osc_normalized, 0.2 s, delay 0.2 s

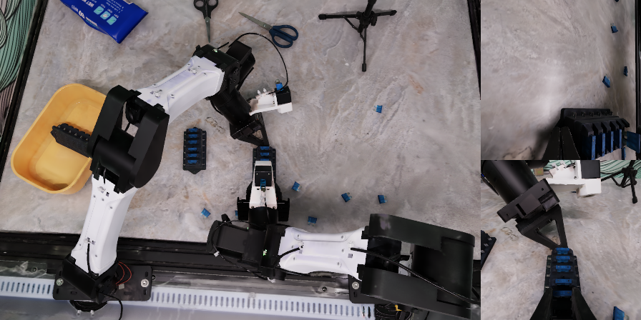R 215 -29 57, 92 -3 -39, -2 -100 3, 17. L 306 -31 19, -43 -56 -70, -81 -9 58, 0. Camera -2 -5 845, 31 3 -95, 1 -100 -3

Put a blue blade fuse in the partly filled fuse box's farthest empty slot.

[-0.005, 0.001, 0.001, 0.000, 0.000, 0.000, 0.95, 0.000, 0.000, 0.000, 0.000, 0.000, 0.000, 0.99]
